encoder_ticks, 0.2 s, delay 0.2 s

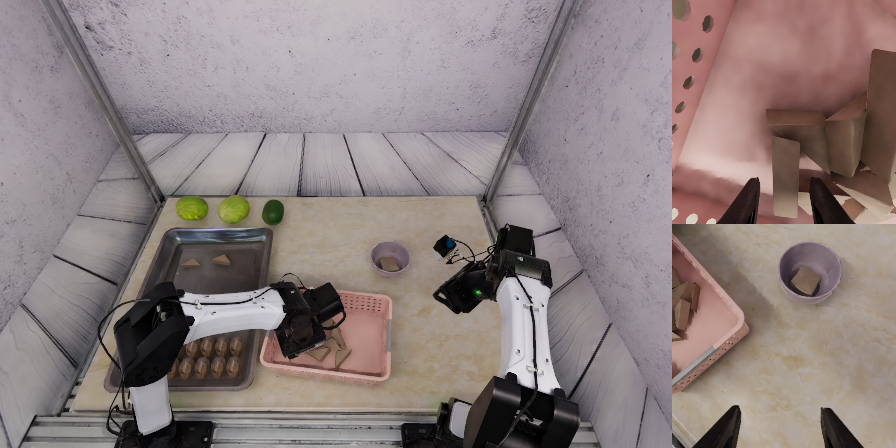R joints -19 70 64 -65 -29 -54, 266 -312 190, 43 37 -82, 64 -77 -1, 54. L joints -58 107 72 -51 -4 -82, 199 14 36, 11 -2 -99, 40 -92 6, 33. Camera -166 -79 887, 67 2 -74, 1 -100 -2
1833,2844,2774,1308,1719,1433,54,1389,3267,2866,1468,2002,1116,33

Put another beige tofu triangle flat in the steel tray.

1833,2844,2774,1308,1719,1433,55,1389,3267,2870,1464,2002,1116,32
